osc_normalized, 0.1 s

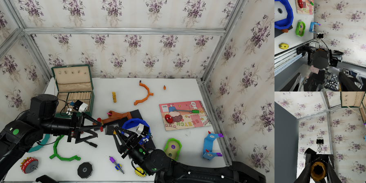R 167 7 301, 64 73 24, -7 37 -93, 26. L 160 80 329, 8 -93 -37, 7 -36 93, 66. Camera -113 -62 867, 65 -1 -76, 0 -100 2

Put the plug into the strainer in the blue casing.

[0.000, 0.000, 0.000, 0.000, 0.000, 0.000, 1.00, 0.000, -0.038, -0.010, 0.000, 0.002, -0.003, -0.49]
